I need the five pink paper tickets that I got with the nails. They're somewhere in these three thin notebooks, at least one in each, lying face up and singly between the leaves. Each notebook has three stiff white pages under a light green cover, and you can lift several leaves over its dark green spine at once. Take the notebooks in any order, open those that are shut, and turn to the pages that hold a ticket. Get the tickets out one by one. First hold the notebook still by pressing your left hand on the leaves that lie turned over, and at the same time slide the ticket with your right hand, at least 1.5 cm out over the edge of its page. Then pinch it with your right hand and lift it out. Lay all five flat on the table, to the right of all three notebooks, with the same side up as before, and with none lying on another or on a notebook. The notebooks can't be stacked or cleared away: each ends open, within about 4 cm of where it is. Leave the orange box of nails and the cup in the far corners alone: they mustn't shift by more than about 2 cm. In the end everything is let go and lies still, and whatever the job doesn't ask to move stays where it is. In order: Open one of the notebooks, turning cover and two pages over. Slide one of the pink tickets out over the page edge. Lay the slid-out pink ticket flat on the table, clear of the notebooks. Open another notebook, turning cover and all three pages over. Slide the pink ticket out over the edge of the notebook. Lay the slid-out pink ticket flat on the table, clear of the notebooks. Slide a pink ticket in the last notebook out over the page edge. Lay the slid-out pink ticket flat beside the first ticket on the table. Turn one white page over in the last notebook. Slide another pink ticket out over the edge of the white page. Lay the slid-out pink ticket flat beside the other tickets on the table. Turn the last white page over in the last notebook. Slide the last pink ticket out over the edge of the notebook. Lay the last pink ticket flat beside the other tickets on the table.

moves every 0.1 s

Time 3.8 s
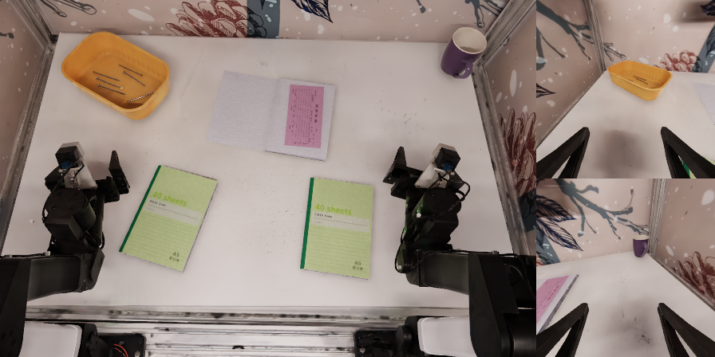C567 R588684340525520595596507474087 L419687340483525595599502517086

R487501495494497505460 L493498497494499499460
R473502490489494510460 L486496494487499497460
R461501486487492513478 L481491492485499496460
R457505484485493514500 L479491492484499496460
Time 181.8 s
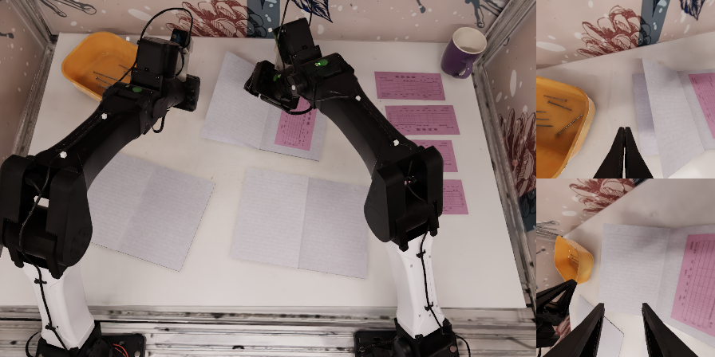C567 R503682377454579541584553493046 L466686383520572566596500472000

R546476503516506475500
R543496503514507474500
R535513505513507473500 L509506501500502500500
R528516509514507474500 L518513502500504500500
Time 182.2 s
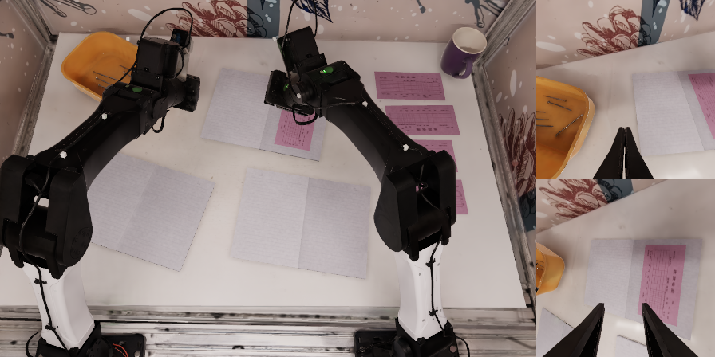C567 R515687375478585548595530491046 L466686383520572567596500471000

R520509511516505476500 L529521504500505500500
R516505514517505478500 L538530506499505500500
R514499515515505482500 L533531506499504500500
R515502515515505482500 L531532507499503500500
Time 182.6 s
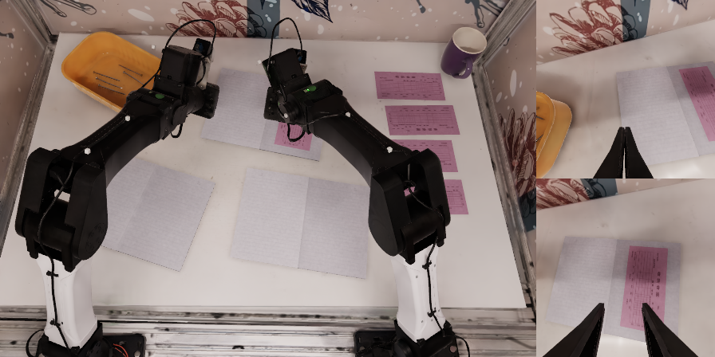C567 R519694375496583556599511490046 L476693383524573564594500465000

R515508514514506482500 L528528509501503499500
R514513511511505483500 L524523511
R514517510510505482500 L518527509502502499500
R513514511510505483500 L511527507501502500500
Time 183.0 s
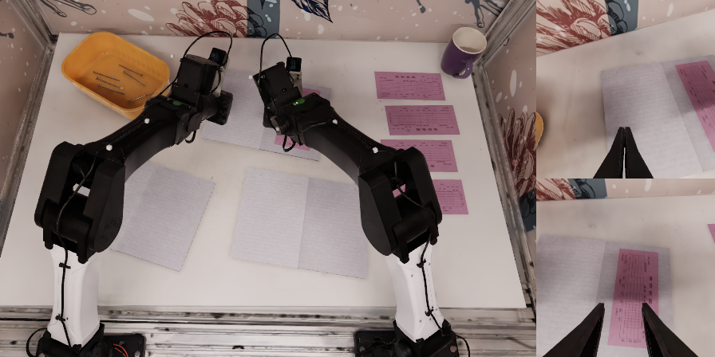C567 R521700376511578561599496487046 L483700384527572563592499462000

R514512510510505484500 L507527507
R511507509509504487500 L505525505
R508500509507503491500 L504525503
R506494509506503495500 L503525501
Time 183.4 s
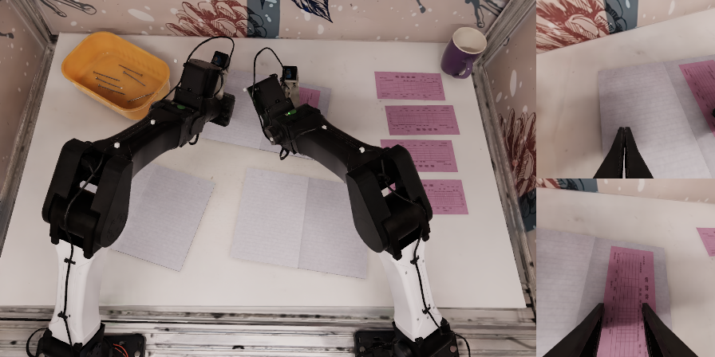C567 R524705377521574564598486485046 L484703385527571565592499462000

R504491508505502497500 L502525500
R503491507505502498500 L502526498
R503491507505502498500 L501528497
R503492507504501498500 L501528497
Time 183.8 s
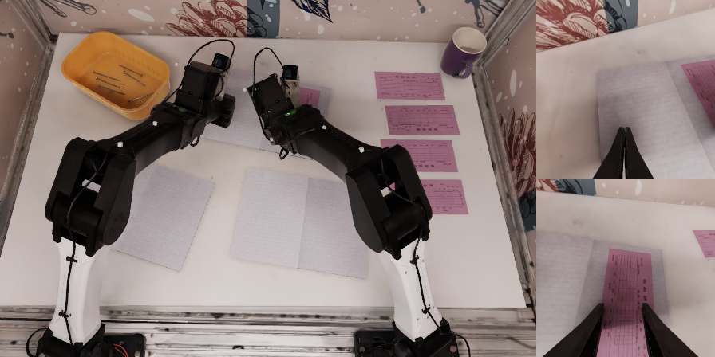C567 R524704377522573565597485484046 L484706386528570565592499462000

R502493505504501498500 L501529497
R501495504 L501527496
R500496503 L500524496
R500497501 L500521496
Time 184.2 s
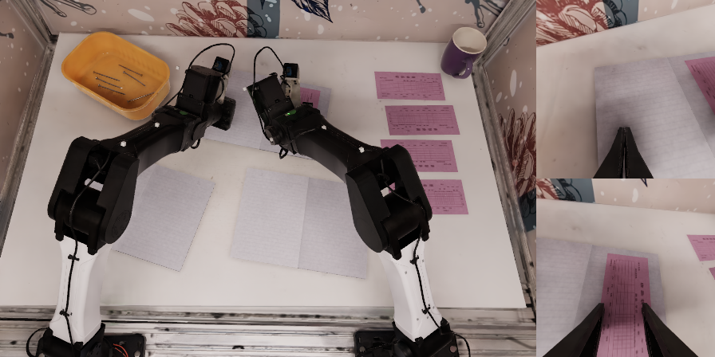C567 R525703378524570567597484483046 L484708386528570565592499462000

R499498501 L501519497
L501519497
L501519496497501501500
L500517496497501501500
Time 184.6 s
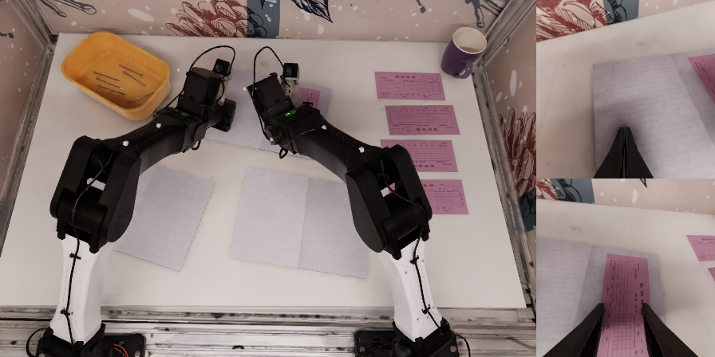C567 R525703378524570567597483483046 L484710386528571565592499462000

L500511497
L500510496
L499510496
L499510496
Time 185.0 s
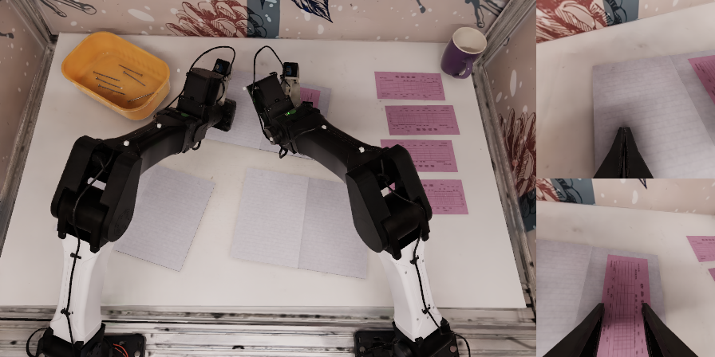C567 R525703379524570567597484482046 L484710386528570566592499462000

L499509495
L499509495498501502500
L499509495498501502500
L499509495497500502500
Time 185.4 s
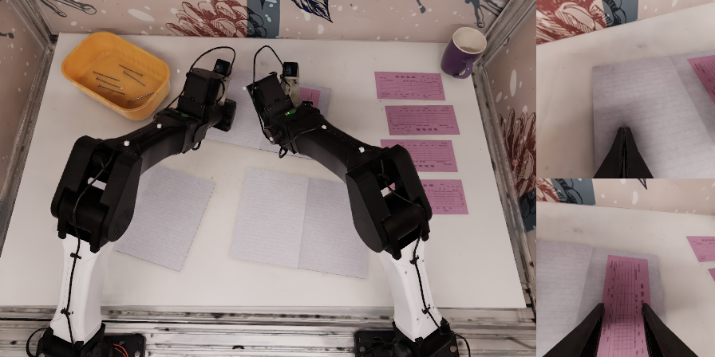C567 R525703379524570567597484482046 L484710387528570566592500461000

L499509495497500501500
L499509495497500501500
L499509495497500501500
L499508495497500501500
L499508495497500501500
L499508496497500501500
L499508496497500501500
L499508496497500501500
L498508496497500501500
L499508496497500501500
R495505503499501500500 L499508496497500501500
R490510506499502500500 L499508496497500501500
R485514508499503500500 L499508496
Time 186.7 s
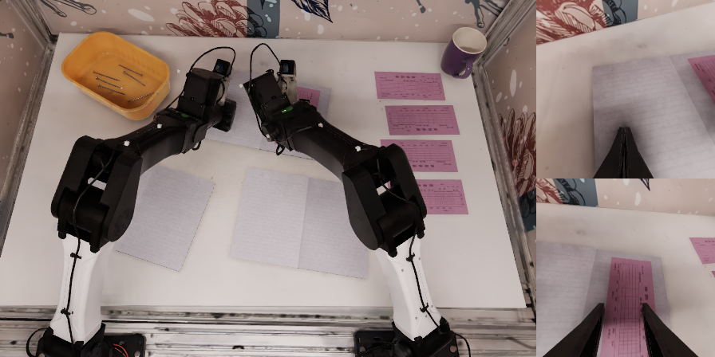C567 R522703381523570567597484483046 L484710387528570566592500461000

R486519506499504500500 L499508496497500501500
R493519502499504500500 L499507496
R501518500500504499500 L499507496
R510514498500504499500 L499508496497500501500
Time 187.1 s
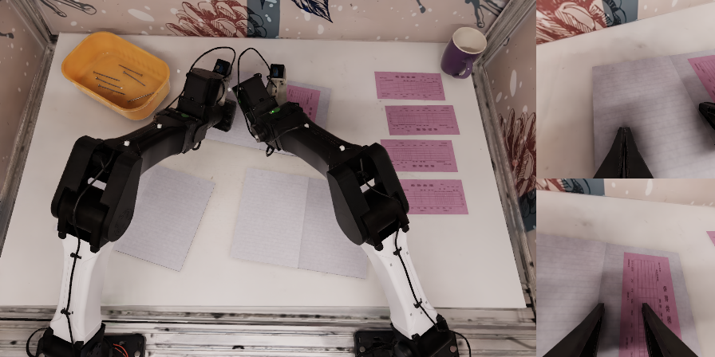C567 R518709382523572566597484482046 L484710387528570566592500461000

R514511499501504499500 L499507496
R520511497501503499500 L499508496
R526511495500503499500 L499508496497500501500
R530510493499502499500 L499508496
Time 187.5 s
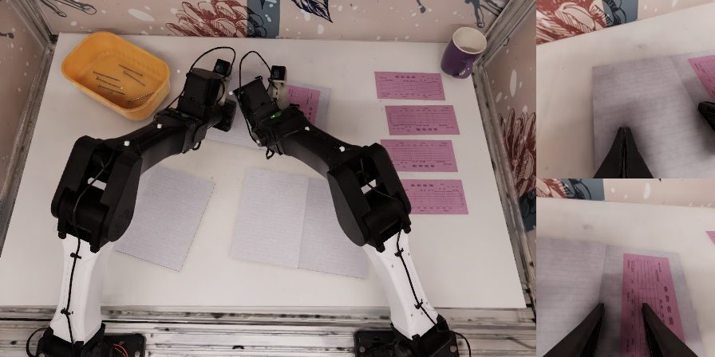C567 R518709382522569569597488481046 L484710387528570566592500461000

R535510491497503498500 L499508496497500501500
R540510490495503496500 L499507496497500501500
R543509490495503495500 L499508496497500501500
R545510489494503495500 L499508496497500501500
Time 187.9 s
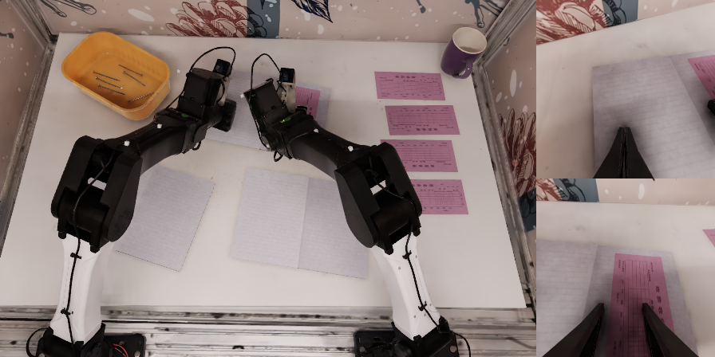C567 R523709381521568570598490481046 L484710387528570566592500461000

R545510489494503495500 L499508496
R544510488494502495500 L498508496497500501500
R544510488494502495500 L498508496497500501500
R537507489494502495500 L499508496497500501500
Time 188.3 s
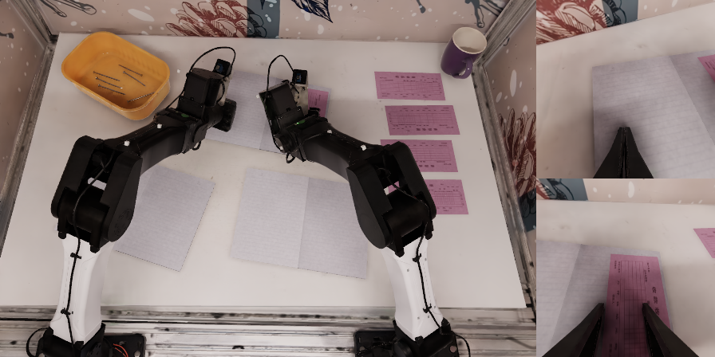C567 R529709380521569570598490481046 L484710387528570566592500461000

R530504490494502495500 L499508496497500501500
R525502490495502495500 L499508496497500501500
R522500490495503495500 L498508496497500501500
R521496490495503495500 L498508496497500501500
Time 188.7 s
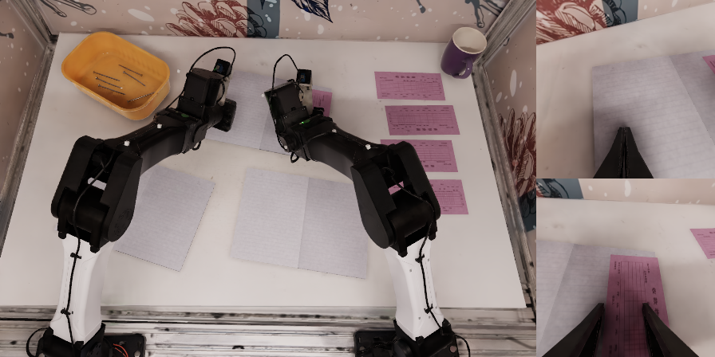C567 R531709380521569569598489481046 L484710387528570566592500461000

R520492490495503496500 L499508496497500501500
R518483491496503496500 L499508496497500501500
R514475493497503496500 L499508496497500501500
R512476496498502497500 L498508496497500501500
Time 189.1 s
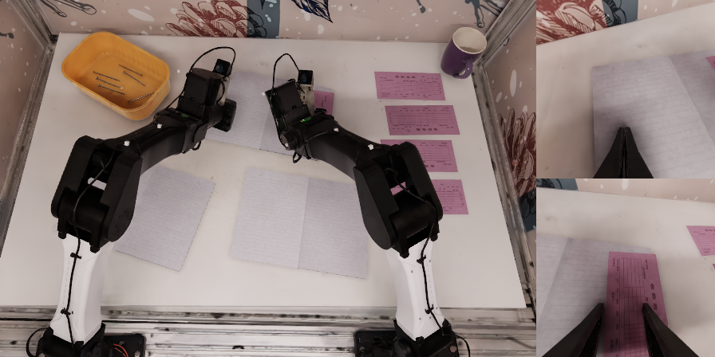C567 R533709378524572565597485482046 L484710387528570566592500461000

R511476499500502498500 L499508496497500501500
R510477500502502499500 L499508496497500501500
R509478502503502500500 L498508496497500501500
R508478503504502500500 L498508496497500501500
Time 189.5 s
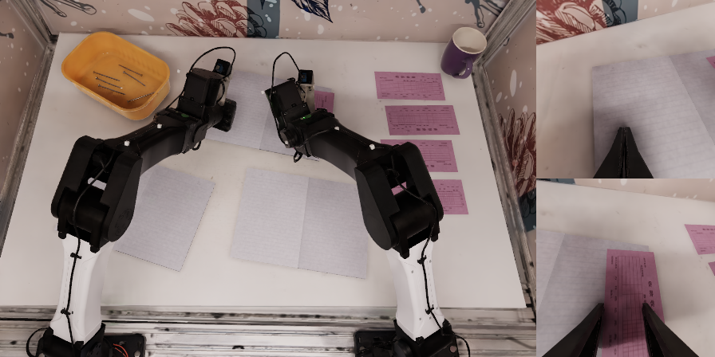C567 R533708377525573564597483482046 L484710387528570566592500461000

R508478503504502500500 L498508496497500501500
R508480503504502500500 L499508496497500501500
R506487503503502500500 L499508496497500501500
R504497501 L499508495497500501500
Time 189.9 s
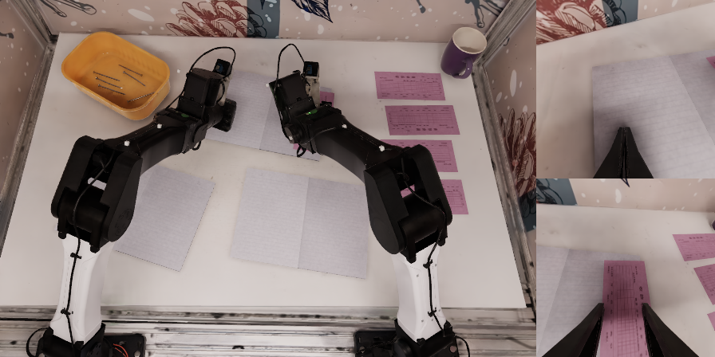C567 R535702378525570566597485479046 L484710387528570566592500461000

R501504499 L499508496497500501500
R500506499 L499508496497500501500
R499506499 L498508496497500501500
R499506499 L499508496497500501500
R499506498 L498508496497500501500
R500505499 L498508496497500501500
R499505499 L499508496497500501500
R499505499 L498508496497500501500
R500505499 L499507496497500501500
R494510500499498500500 L499508496497500501500
R488514501499497500500 L499508496497500501500
R483519502499495500500 L498507496497500501500
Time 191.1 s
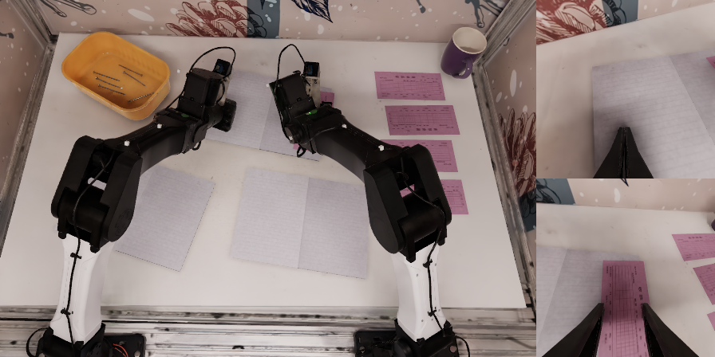C567 R535703378526571566596484479046 L484710387528570566592500461000

R478520503499494500500 L499508496497500501500
R480518504500495501500 L499508496497500501500
R483515505502496502500 L498507496497500501500
R490510505503497502500 L499508496497500501500
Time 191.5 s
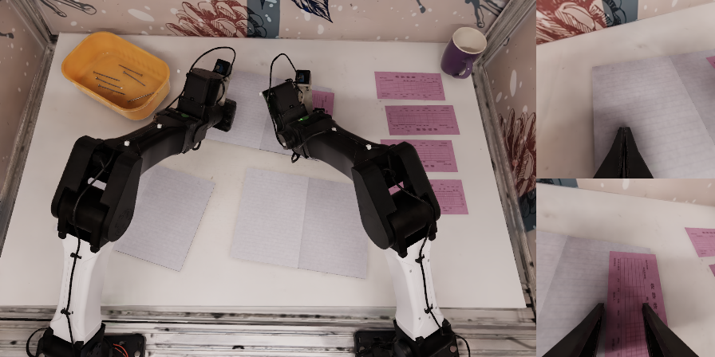C567 R532709378525571566597483482046 L484710387528570566592500461000

R496511503502497502500 L499508496497500501500
R502511500 L498507496497500501500
R507511498 L499508496497500501500
R510511495498497501500 L499508495497500501500
